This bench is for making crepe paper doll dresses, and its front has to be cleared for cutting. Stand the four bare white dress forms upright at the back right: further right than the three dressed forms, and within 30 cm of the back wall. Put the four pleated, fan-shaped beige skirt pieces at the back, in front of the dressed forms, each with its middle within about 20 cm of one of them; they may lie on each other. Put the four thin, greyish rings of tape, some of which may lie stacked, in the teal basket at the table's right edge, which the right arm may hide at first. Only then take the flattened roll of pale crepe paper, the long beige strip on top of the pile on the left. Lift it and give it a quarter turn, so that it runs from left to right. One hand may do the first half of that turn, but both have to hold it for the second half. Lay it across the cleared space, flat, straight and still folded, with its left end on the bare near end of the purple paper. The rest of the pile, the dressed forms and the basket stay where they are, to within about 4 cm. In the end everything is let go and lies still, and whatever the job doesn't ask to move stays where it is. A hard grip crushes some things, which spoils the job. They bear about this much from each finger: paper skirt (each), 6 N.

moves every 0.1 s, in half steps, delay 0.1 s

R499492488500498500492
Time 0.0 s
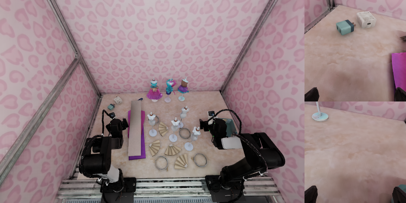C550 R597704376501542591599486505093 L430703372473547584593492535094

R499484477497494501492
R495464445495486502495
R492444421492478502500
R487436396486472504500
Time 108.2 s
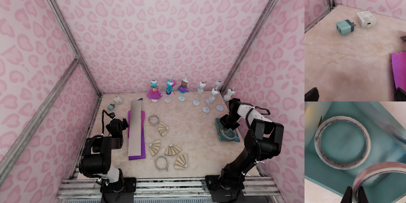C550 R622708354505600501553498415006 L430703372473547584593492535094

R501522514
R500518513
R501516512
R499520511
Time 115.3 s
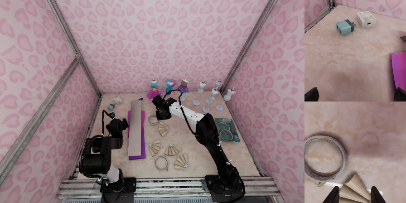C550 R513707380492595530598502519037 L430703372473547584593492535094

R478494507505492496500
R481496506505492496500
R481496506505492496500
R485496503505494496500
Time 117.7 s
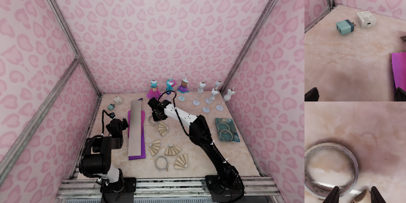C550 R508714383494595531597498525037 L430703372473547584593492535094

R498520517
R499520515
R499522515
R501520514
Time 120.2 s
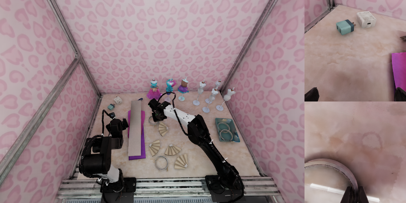C550 R508719385493595531597500524006 L430703372473547584593492535094

R500496500500500500494
R500496500500500500494
hold
hold
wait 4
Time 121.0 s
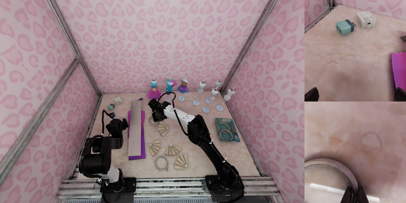C550 R508719385493595531597499524006 L430703372473547584593492535094

R499496502
R498496504
R498496504
R496496503
R496498503
hold
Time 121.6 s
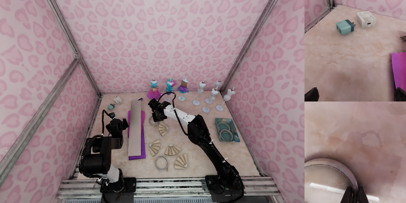C550 R508719385493595531597499524006 L430703372473547584593492535094

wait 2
R504480497
R506462494
R522428484502504501494
R537392477501506503495
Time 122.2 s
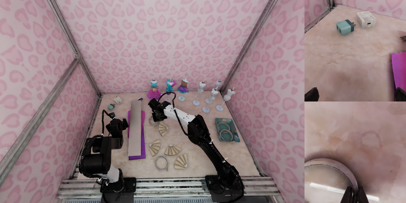C550 R509719384494595530597499524006 L430703372473547584593492535094

R563396475503514504494
R584414474503522504495
R600450478502528501494
R573476491504524502494
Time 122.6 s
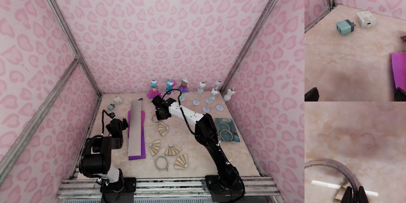C550 R519706380495595530598499518006 L430703372473547584593492535094

R568484495505526503495
R571480495508528502494
R585474489508530502494
R568466495510526503494
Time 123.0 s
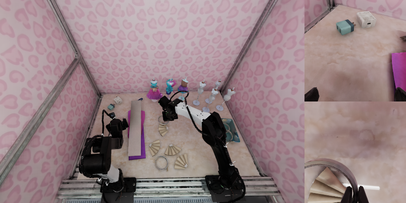C550 R532707376500596528600498506006 L430703372473547584593492535094

R572464500512526504494
R578470498510528503494
R592478485509530500494
R574478492509526500494
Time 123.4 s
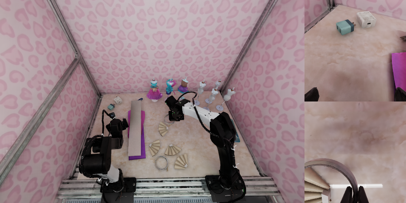C550 R542706375502596529600499495006 L430703372473547584593492535094

R574476492509526500495
R576476493509528500495
R592480485507530499494
R578480489507526499494
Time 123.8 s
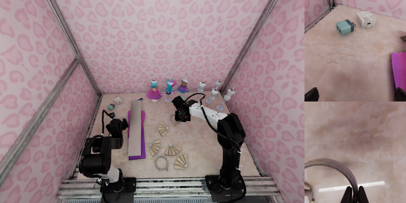C550 R553705373506596529599499483006 L430703372473547584593492535094

R578480489507526499494
R579482488507526499494
R593486479505528498495
R576484484505524498494
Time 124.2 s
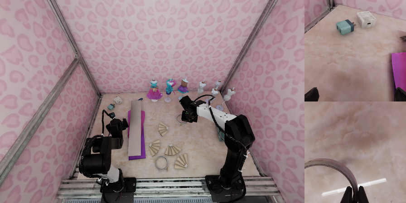C550 R567703371509595528595500470006 L430703372473547584593492535094

R578482485506526497495
R579484483506526497494
R592488476505528496494
R578488480505524496495
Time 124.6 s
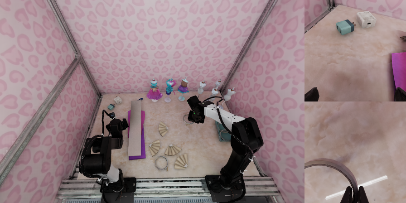C550 R578702369513595527591500459006 L430703372473547584593492535094

R579486483506524497494
R580488481504526497495
R593490475504528497495
R577490480504524497495
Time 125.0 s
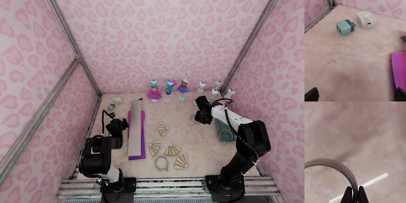C550 R589702368516595527586500449006 L430703372473547584593492535094

R574490476504522497495
R576490477502524496495
R587492472502526496494
R572492475502522496495
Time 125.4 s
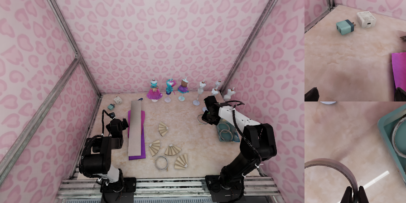C550 R601701366519595525579500439006 L430703372473547584593492535094

R571492472502520496495
R573492473502520496495
R586492471499524497495
R570492474499520497495
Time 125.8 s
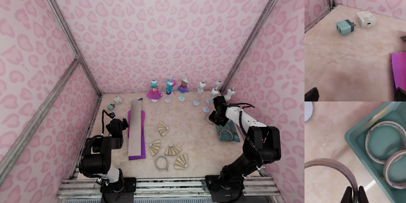C550 R613700363522595523571500429006 L430703372473547584593492535094

R566492474501518498495
R569492473501518498494
R581490471501522498495
R566490474501518498495
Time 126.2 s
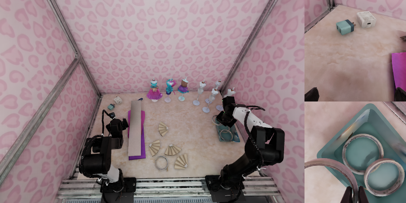C550 R625700360525595519562500421006 L430703372473547584593492535094

R557500478501516498495
R550508483501514498495
R542510489501510498495
R528526490501508498495
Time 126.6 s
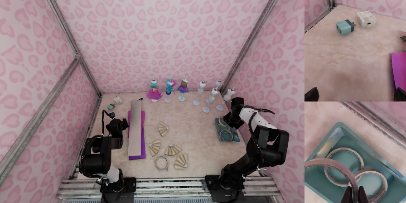C550 R634700358528594518554500416006 L430703372473547584593492535094

R508540493
R499550493
R499548493
R500534496
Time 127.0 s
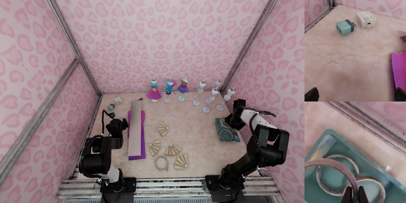C550 R635705357528594518553500415006 L430703372473547584593492535094

R500528496
R498528495
R498532492
R497534489
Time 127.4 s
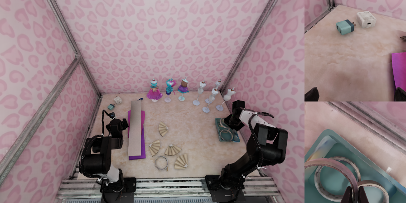C550 R635707358528594519553501415006 L430703372473547584593492535094

R497534489
R496526491
R498520492
R498516492
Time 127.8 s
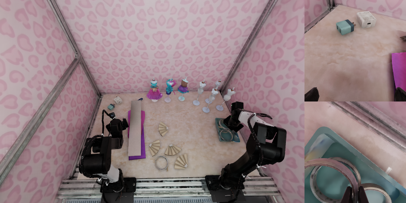C550 R635709358528594519553501415006 L430703372473547584593492535094

R498514490
R498516487
R498516487
R497514489
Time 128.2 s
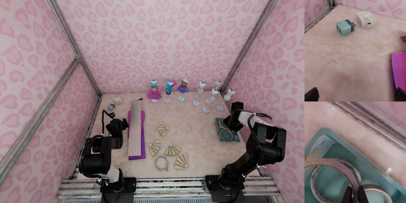C550 R635710358528594518553501415006 L430703372473547584593492535094

R498508492
R499502497
hold
hold
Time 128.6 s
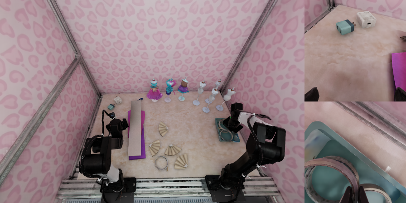C550 R635711357528594517553500415006 L430703372473547584593492535094

hold
R501498498500500500517
R501498498500500500517
R500498500500500500513
hold
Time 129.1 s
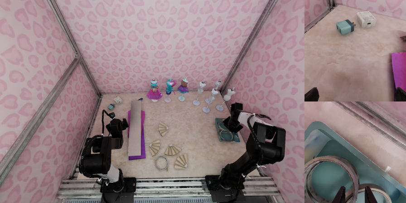C550 R635711357528594517553500415022 L430703372473547584593492535094

hold
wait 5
R500474500
R500448500
R478434490500492500500
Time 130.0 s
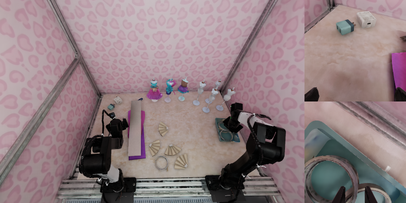C550 R635709356527595516553499415022 L430703372473547584593492535094

R453428482500484500500
R450444475500484500500
R435468470496480503500
R429490462492478502500
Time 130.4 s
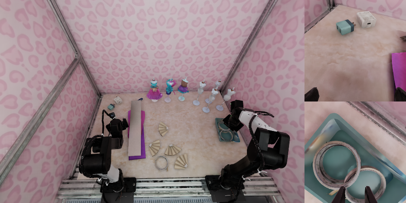C550 R629701355527594519559500419022 L430703372473547584593492535094

R416502453489474503500
R437500462492480502500
R437498464496480503516
R433498464496480503516
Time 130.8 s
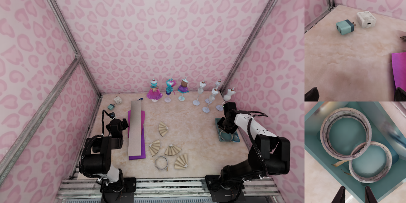C550 R618702349524596518568497427029 L430703372473547584593492535094

R418500459495476504509
R437498469496482503500
R441500466496484503500
R434502463495484504500
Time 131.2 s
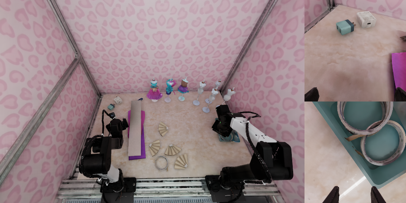C550 R607702345521596519577496436038 L430703372473547584593492535094

R420502455494480503500
R440500464495486504500
R443500463495486504500
R438502458494486503500
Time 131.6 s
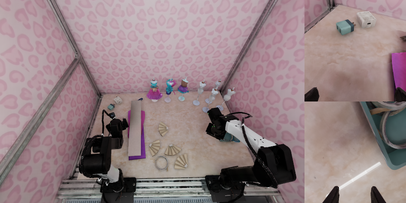C550 R597702341517597519584496446038 L430703372473547584593492535094

R422502452494480503500
R439502461494486503500
R445502459494488503500
R438502458494486503500
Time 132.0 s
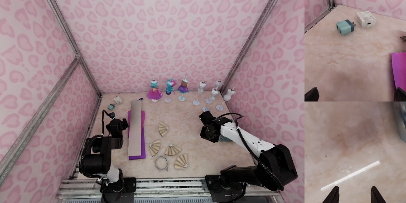C550 R585703336515597519590495456038 L430703372473547584593492535094

R423504452493480505500
R444504461494486503500
R446504460492488502500
R440504459492486502500
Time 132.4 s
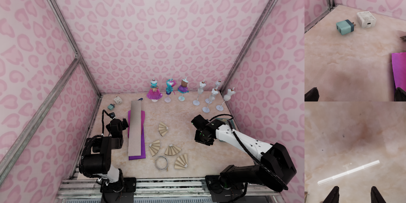C550 R575703331511598519594496467038 L430703372473547584593492535094

R423506452489480503500
R441504466492488502500
R439500470492488502500
R433498469494486503500
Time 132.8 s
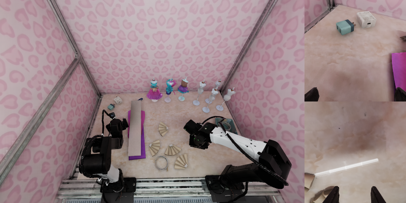C550 R565704325509598517597495478038 L430703372473547584593492535094

R419498461491480504500
R440498468493488505500
R440500468492488502500
R435500465492486502500
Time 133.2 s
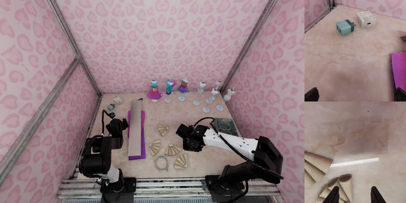C550 R553705320506599515599496490038 L430703372473547584593492535094

R417500460492480502500
R438500467492484502500
R440500468492486502500
R435500465492484502500
